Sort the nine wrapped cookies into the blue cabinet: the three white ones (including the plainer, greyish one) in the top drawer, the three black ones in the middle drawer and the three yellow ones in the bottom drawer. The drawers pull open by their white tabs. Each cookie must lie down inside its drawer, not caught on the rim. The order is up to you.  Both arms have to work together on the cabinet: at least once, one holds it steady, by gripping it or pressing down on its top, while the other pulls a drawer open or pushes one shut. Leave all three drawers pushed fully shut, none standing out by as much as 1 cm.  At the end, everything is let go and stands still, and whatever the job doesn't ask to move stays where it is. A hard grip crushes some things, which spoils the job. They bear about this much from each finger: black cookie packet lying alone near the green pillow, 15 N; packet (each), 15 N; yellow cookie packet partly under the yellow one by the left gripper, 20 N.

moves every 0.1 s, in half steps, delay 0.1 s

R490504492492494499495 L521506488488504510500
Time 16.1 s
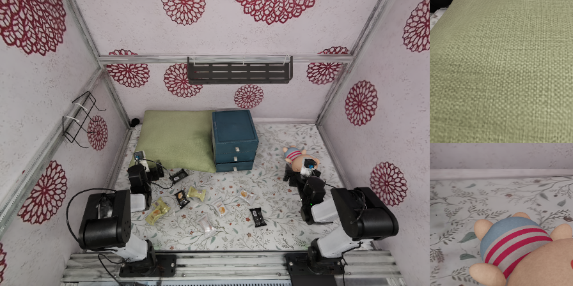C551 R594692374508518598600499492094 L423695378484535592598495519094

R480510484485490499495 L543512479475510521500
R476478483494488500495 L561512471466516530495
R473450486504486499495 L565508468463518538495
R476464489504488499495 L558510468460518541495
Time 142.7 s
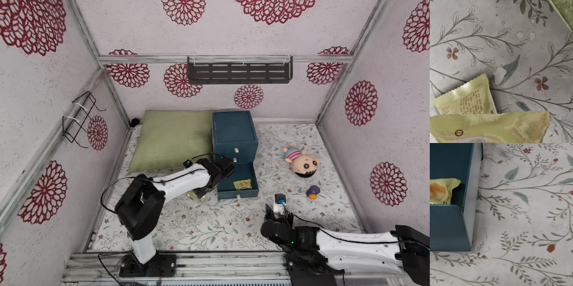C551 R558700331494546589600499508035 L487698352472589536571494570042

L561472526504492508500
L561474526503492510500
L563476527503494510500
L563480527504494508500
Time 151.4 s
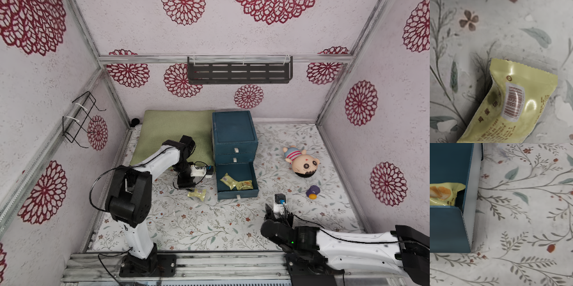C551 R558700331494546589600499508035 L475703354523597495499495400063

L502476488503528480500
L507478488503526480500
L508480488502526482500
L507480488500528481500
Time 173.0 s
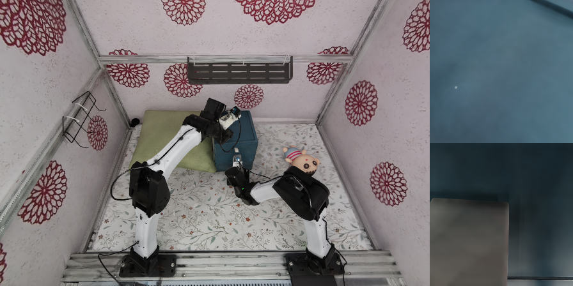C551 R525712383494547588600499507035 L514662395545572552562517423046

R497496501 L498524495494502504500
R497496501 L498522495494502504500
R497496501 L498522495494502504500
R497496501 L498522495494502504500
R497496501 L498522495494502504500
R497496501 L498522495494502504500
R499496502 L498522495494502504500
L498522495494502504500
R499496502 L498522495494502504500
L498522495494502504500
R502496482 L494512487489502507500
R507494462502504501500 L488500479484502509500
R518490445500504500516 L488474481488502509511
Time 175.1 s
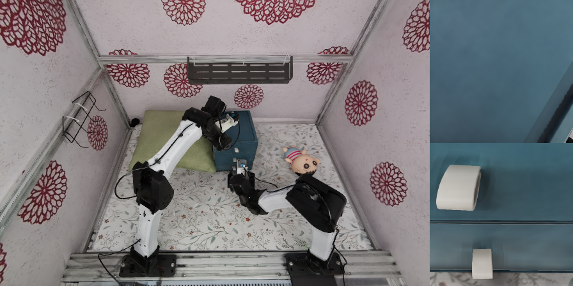C551 R528705372492543590600501508082 L509664385535586537559510420083

R544494448491502495511 L490368503536500477510
R532500463493502495500 L499372515539500476500
R522516474492502493500 L511384523539502476500
R523526476490502492500 L515396529536502477500
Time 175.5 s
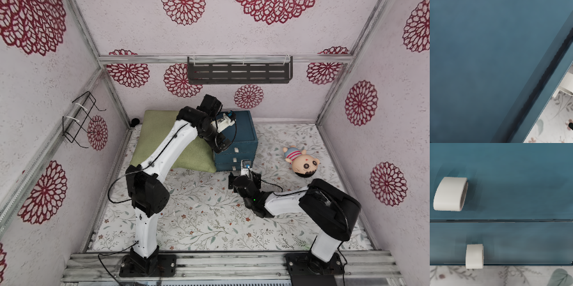C551 R531701369492542590600502508092 L505660382535586537560510420093

R523524476490502492500 L515400529536502477500
R523524476490502492500 L516400531536502477500
R520518480492502493500 L518402532536502477500
R510506489 L521414531533502478500
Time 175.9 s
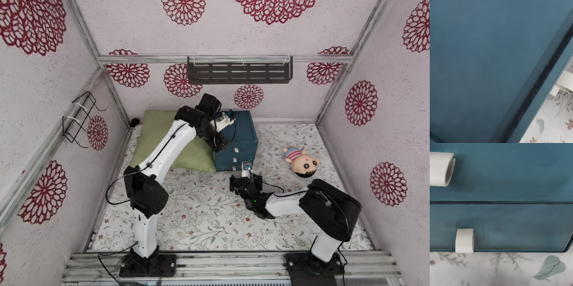C551 R534704366494546589600499508092 L505656382537584540560512421093

R504500495 L521434531528502482500
L520458528520500486500
L516476527513500492500
L512490519508500494500
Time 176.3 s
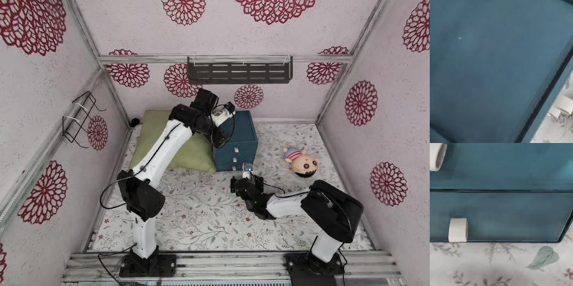C551 R534704365494547588600499507092 L506648384542577548560516422093

L508496513
L504508508
L501512504
L499514502
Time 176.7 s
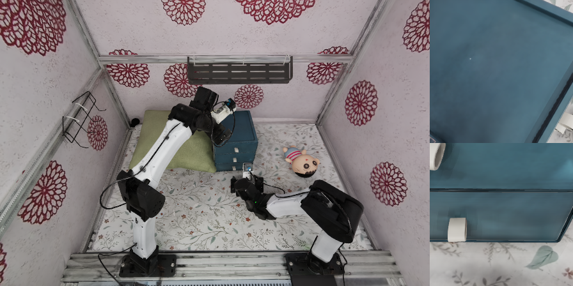C551 R534704365494547588600499507092 L507646386544574551560517422093

L500514500
L500514500
L500514500
L500514500
L500512500
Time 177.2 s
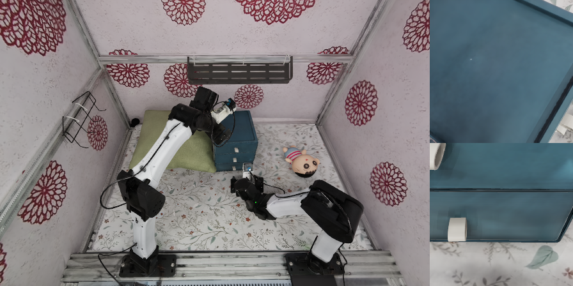C551 R534704365494547588600499507092 L508646386544574550560517422093

L499508497
L499506497
L497504497
L497504497
L497504497
L499504497
L499502497
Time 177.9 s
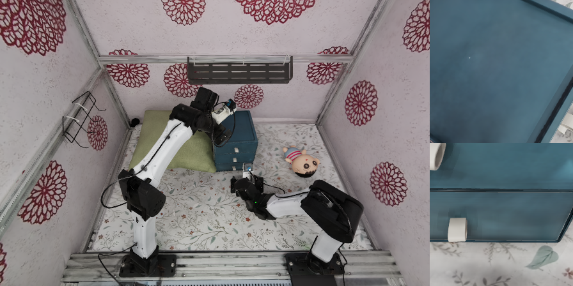C551 R534704365494547588600499507092 L508647386544575550560517422093

hold
hold
hold
hold
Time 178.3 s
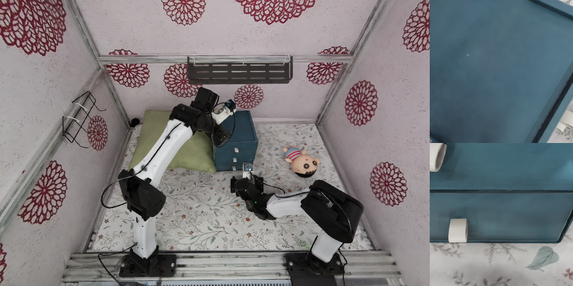C551 R534704365494546588600499507092 L507648386543575549560516422093

hold
hold
hold
hold
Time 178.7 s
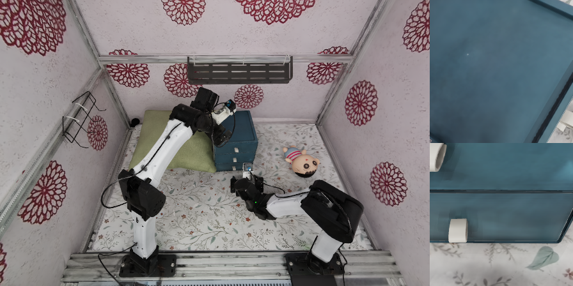C551 R534704365494546588600499507092 L507648386543575549560516422093

hold
hold
hold
hold
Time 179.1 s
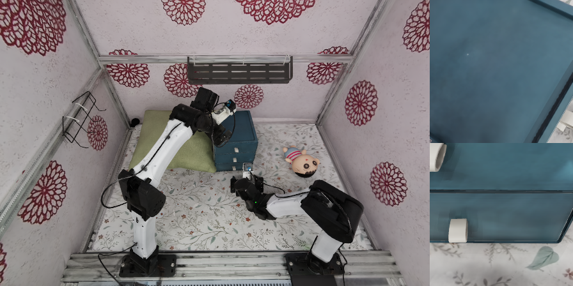C551 R534704365494546588600499507092 L507648386543575549560516422093

hold
hold
hold
hold
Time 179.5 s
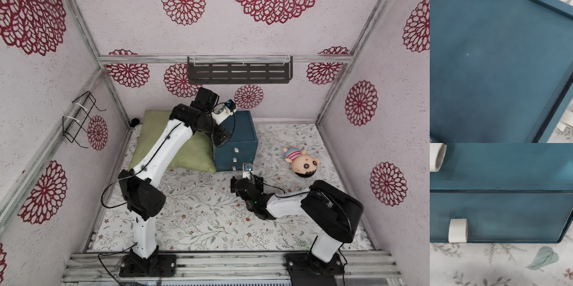C551 R534704365494546588600499507092 L507648386543575549560516422093

done
